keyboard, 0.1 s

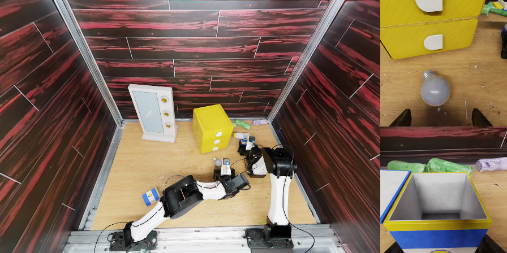R 380 861 607, 5 22 97, 100 0 -5, 68. L 189 832 414, -2 43 90, 100 0 2, 64. Camera 882, 1 75 66, 100 -1 0

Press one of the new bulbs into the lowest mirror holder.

R> r3 s7 L> a2 f5 w6 e1
